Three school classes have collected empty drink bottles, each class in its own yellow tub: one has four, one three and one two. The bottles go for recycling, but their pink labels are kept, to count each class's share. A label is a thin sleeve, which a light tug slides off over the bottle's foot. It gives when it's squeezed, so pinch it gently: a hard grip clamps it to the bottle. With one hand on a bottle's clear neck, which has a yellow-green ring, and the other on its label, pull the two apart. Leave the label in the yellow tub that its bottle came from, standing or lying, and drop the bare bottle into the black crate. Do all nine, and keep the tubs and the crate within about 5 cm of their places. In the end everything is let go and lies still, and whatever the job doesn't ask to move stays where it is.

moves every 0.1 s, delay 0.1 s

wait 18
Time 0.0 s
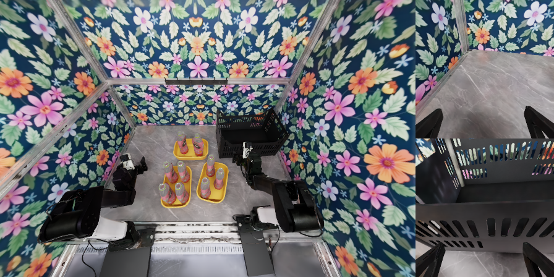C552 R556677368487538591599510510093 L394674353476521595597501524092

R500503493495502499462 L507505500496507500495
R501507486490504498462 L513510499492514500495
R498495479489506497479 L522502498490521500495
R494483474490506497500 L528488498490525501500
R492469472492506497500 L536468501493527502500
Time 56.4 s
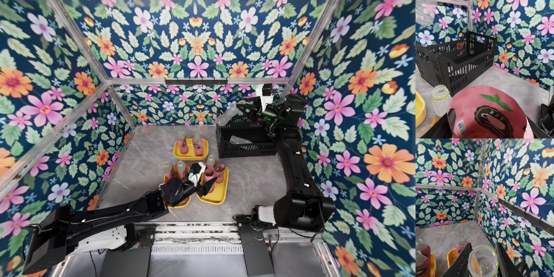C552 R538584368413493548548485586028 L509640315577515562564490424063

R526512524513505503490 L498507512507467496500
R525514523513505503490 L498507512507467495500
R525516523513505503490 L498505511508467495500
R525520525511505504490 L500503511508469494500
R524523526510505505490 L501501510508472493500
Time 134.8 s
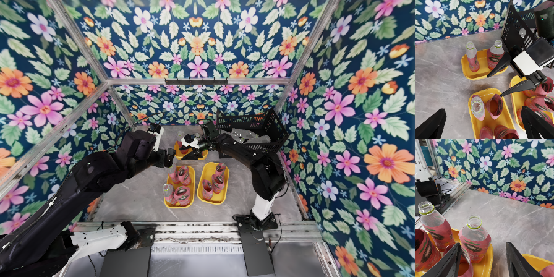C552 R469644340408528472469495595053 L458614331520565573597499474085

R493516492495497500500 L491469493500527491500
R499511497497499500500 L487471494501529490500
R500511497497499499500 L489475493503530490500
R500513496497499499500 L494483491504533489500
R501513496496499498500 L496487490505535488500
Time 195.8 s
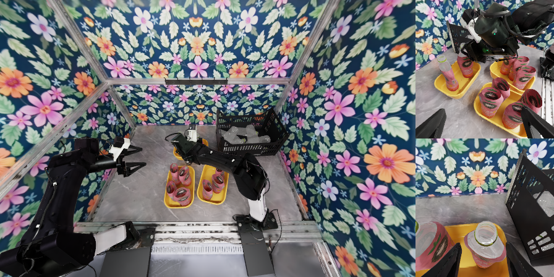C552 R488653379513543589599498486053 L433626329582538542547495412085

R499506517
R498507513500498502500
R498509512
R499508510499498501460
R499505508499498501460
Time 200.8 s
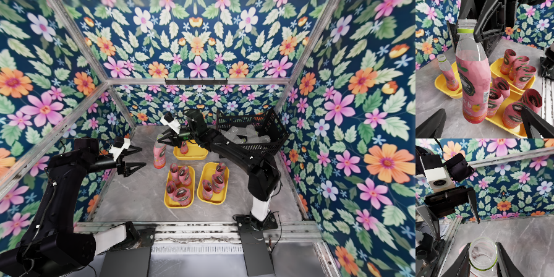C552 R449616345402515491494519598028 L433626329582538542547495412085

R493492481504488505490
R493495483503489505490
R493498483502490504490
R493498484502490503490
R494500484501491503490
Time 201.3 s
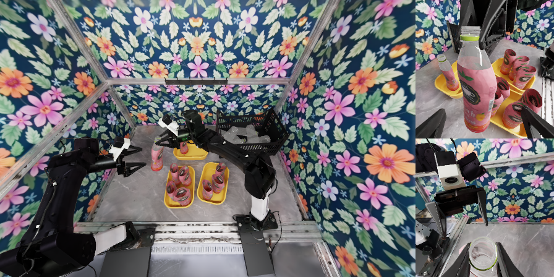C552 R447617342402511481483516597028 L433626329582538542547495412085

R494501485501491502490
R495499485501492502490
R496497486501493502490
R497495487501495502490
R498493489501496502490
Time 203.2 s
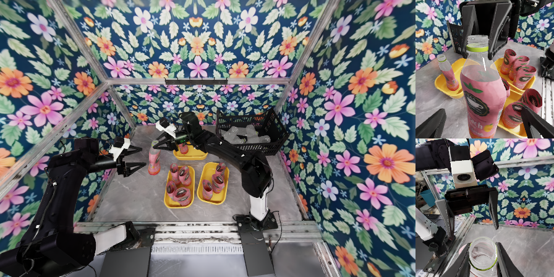C552 R445618338404509472474515595028 L433626329582538542547495412085

hold
R501498500
R501498500
R501498500
R501498500
R501498500
R501498500
R501498500
R501498500 L501501503500499500500
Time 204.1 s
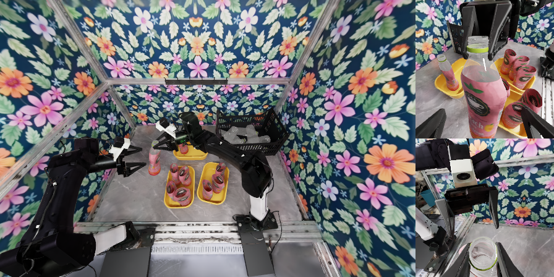C552 R445618338404510472474515595028 L433626329582538542547495412085

L502502507500498500500
L506504511501497500500
L511506514502496501500
L518508517502496501500
L521508521503496501500
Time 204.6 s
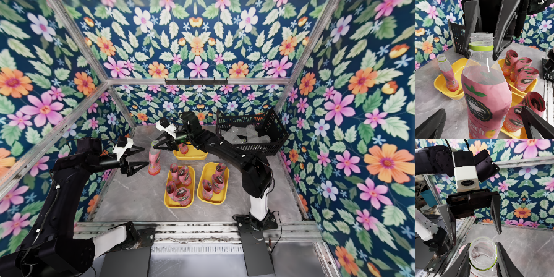C552 R445617338404509472474515595028 L436628330582538544549494413085

L522509523503496501500
L521509524503496501500
L516507520503497501500
L513504516503498501500
L506501513504498501495
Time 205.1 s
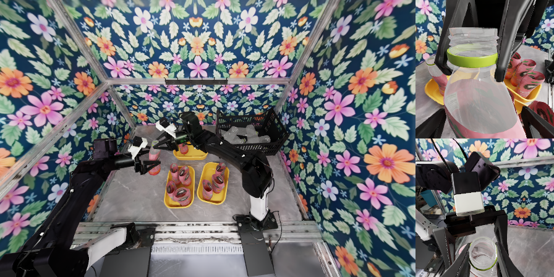C552 R445617338404509472474515595028 L445633335582539543549493413085

L502500510503498501495
L500501508503498501492
L499501506502498501492
L500501506502499501492
L500500505503499501492
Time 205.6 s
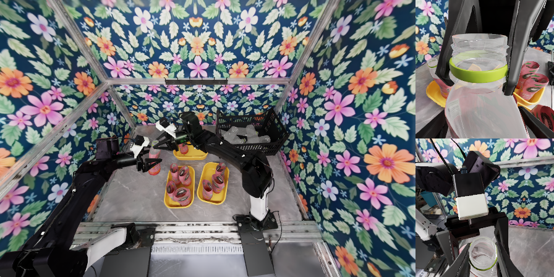C552 R445617338404509472474515595028 L446633336581538544550494414074

L500500504502500501492
L499501503501500500492
L499500501501500500492
L500500501500500500492
R501499501 L499503500501500500492
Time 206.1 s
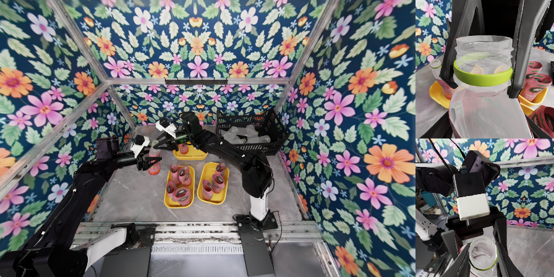C552 R445617338404509472474515595028 L446633337580538546551496414063

R502496501499500499490 L498505499501501500495
R504490502 L496511498501501500495
R506483502 L494516496500501500506
R507475503 L493521495
R509467503500498502490 L490526494
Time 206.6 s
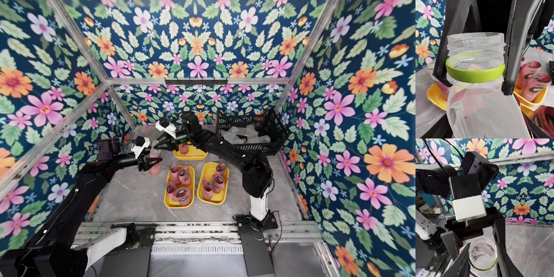C552 R445617338404512473475516596028 L446635337582536544549496413063

R511465504500497502490 L489527494
R510472502499497501490 L492521493
R508475501498497500490 L493519493503501501500
R507479501498497500490 L494517493503501500500
R504487500498497499490 L496511493503501500500
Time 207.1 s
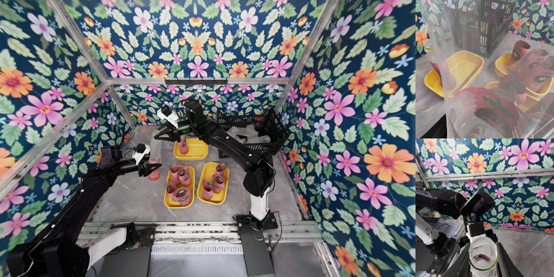C552 R449604342404509475476513596028 L442647335580539545551494414063

R502492499497496499490 L497508494503502500500
R500496499497496498490 L497505494502502499500
R499497500497496499490 L497506494
R499498501497496499490 L498508493
R498504502496496498490 L499505494
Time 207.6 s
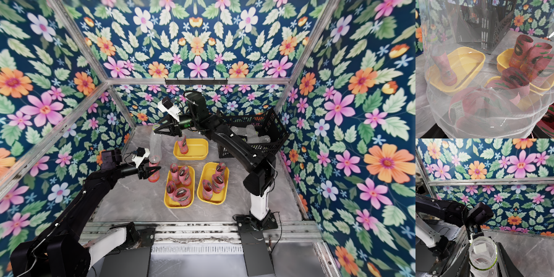C552 R452596342403508476477511597028 L441651334580539546552496415063

R497506502496496498490 L499505494
R497506503496496498490 L499504495
R497505503496496498490 L499506494
R497507504496497498490 L500504495
R496509503496497498490 L500502495
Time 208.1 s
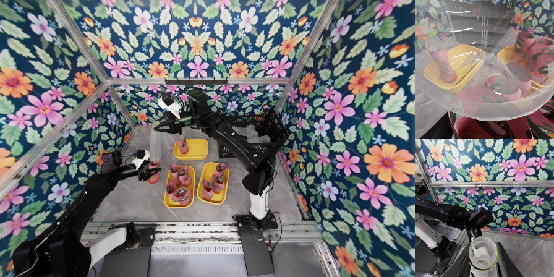C552 R453593342403508475476511597028 L440654333579539546552496415063

R495512502496497497490 L500500496
R495512502496497497490 L501499496
R495512503496497497490 L501499496
R495514503496497498490 L501499496
R495514503496497498490 L501500496
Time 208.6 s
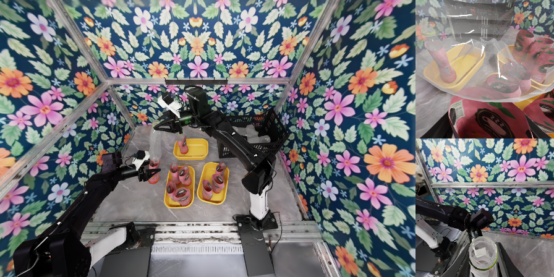C552 R453592342404508474475512596028 L440654333580539546551497414063

R497510502497498498490 L501500497
R498506502 L501500497
R500502501
hold
R501497499
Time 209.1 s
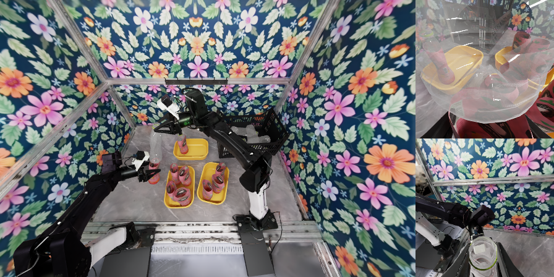C552 R451596343405509472473515595028 L440654332581537545550496414063

R501497499
R501497499
R501497500
R501497499
R501498500
R500499500
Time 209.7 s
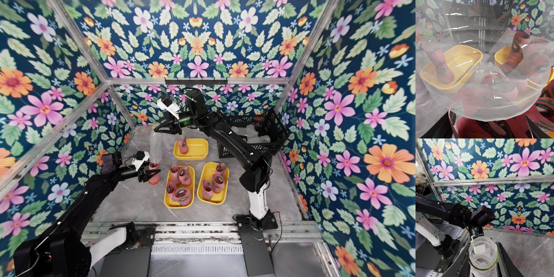C552 R451596343405509472473515595028 L440654332581538545550496414063

hold
R510496503503504501490 L496490500497495501500
R520493507505508502490 L493481499493491502500
R532491508507512503490 L493466503494486503500
R542485511510515505490 L492453509496482504500
R545479511512516507490 L493450512497479504500
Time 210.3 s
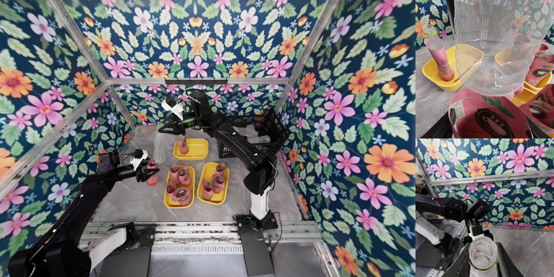C552 R457597345403511477479517596028 L439649332578540548556492417063

R531480508512512506490 L495465510496483503500
R530484508511512505490 L499469514497483502500
R532490511510513504490 L502467519498481501500
R539494513509515504490 L506458523501479501500
R533491512509514504490 L503458522504481501500
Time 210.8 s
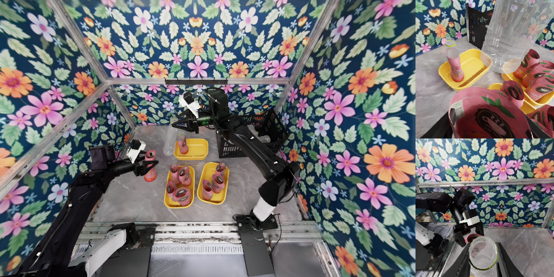C552 R471592347401508492493509599028 L441637335569544558568489428063

R534487510511514505490 L503458526507479501500
R536488510511514505490 L505460529508478500500
R542491512510516504490 L510457533509477500500
R532491512509513504490 L504461530510480500500
R532491511509513504490 L504464534511478499500
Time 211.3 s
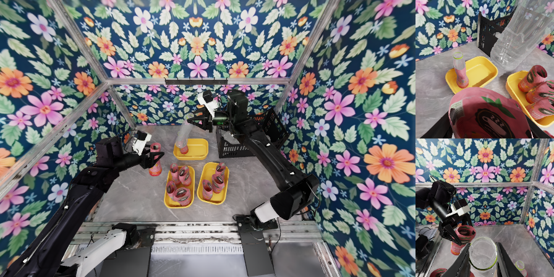C552 R488589352401504512512500599028 L448628341557546568579490440063

R534493512509514504490 L506466536511478498500
R541495514509516504490 L514462539512478498500
R533493511508513504490 L507462534513480497500
R532491509509513504490 L508462536514479496500
R534493511508513504490 L511464539515478496500
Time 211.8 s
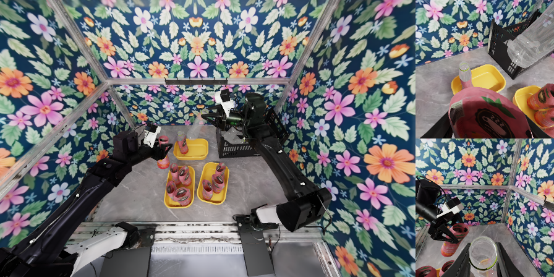C552 R500588356403500525525494597028 L455627349546546576587492452063

R542496514508516504490 L520464544515477495500
R533495512507513504490 L512465536515480495500
R531495510508512504490 L509466536515479495500
R534495511508513504490 L510466537516479494500
R542498514509516504490 L519468542517478494500
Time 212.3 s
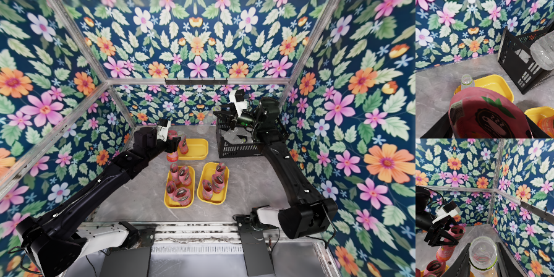C552 R513587360408495539539490591028 L463627360533544584594496466063

R534497511508513503490 L514471534515482494500
R532496510508513503490 L512474533515481494500
R534497512509514504490 L511473534516480494500
R542500515509517504490 L518475539517479494500
R534499512508514504490 L513477531515482494500
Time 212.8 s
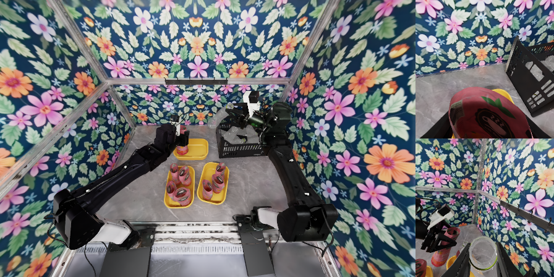C552 R527587365415489552553485583028 L472630371519539590598499479063

R534498512508514504490 L510482529515481495500
R536498512509515504490 L509482529515480495500
R544502515509518504490 L514485534516478495500
R534501513507515504490 L511485526514482495500
R534503514508515504490 L507491523514481495500
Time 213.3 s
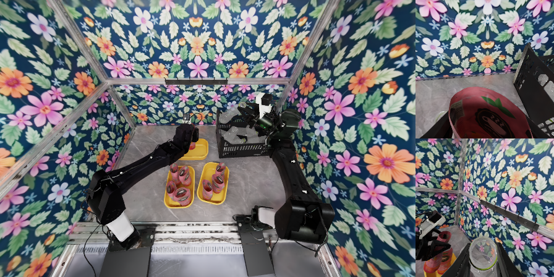C552 R541589370426483565567482572028 L480637383505533594600503494063

R537505516508516504490 L506493522514480496500
R545511520508518504490 L510497526516478496500
R537510518506516504490 L508496519513482496500
R536510518506516504490 L504498512512483497500
R538510517507517504490 L500495509512483496500
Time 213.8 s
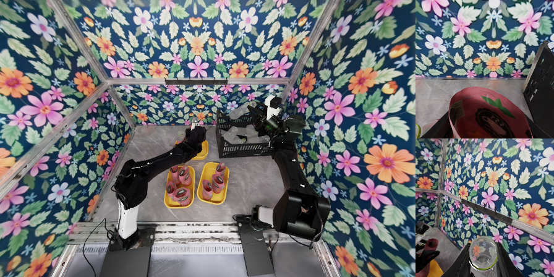C552 R553591375437477574577480560028 L486647391490528596599507508063

R546513520508519505490 L502495510514483496500
R538513517506516505490 L502494507512485496500
R537514517506516505490 L500498502510487497500
R537514515507516504490 L499498500510488497500
R542517517507518504490 L500499500510488497500
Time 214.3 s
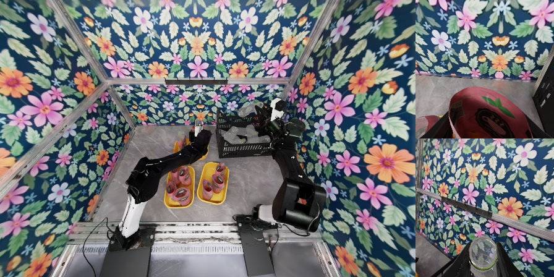C552 R566596381450472582586480546028 L487654395479523595598509519063

R536516515505515504490 L500498499509489497500
R533517514505515503490 L500506497508491497500
R531514512506514502490 L499507496508493496500
R531516511506514502490 L499509496508494496500
R526514509504513502490 L498510495506494498500
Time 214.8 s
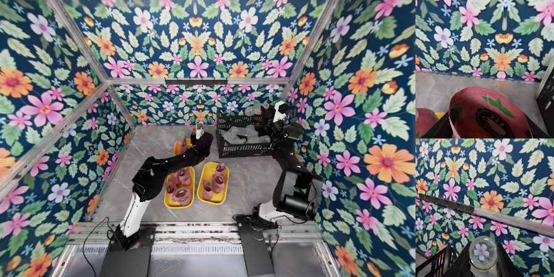C552 R576603388462468587592482534028 L488660395475519595597507524063

R518509504504510501490 L498512495505494499500
R512502499505508500490 L498510494504494499500
R509500498504506499490 L497509494504494499500
R509503499503506500490 L498508494504494499500
R509504499502506500490 L498508494504494499500
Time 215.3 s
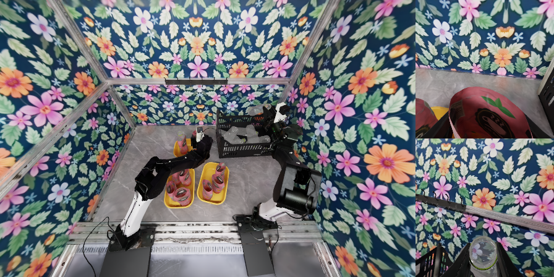C552 R580605389467467588594483529028 L487666395475519595597507524063

R509504499502506500490 L497507494504494498500
R507503499502505500490 L497507494504494499500
R505501500502503500490 L497507494504494498500
R502500500 L498505495504494498500
L498502494504495498500
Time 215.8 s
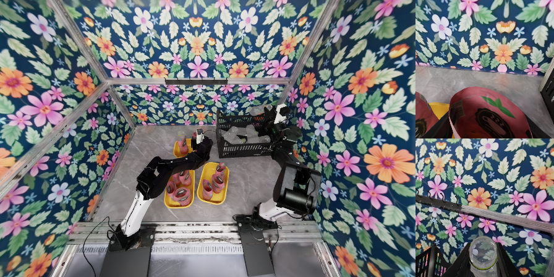C552 R582605389471465589595483524028 L487670394475519595597508524063

L498499494505495498500
L498498495505495498500
L498496495505494498500
L498496496504494499500
L499497496503495499500
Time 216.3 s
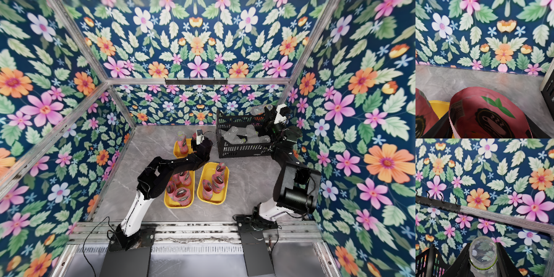C552 R582605389472464589596482524028 L487671394474518595597507525063

L498497497502496499500
L498496499502497499500
L498496501
L499497501
L501498501
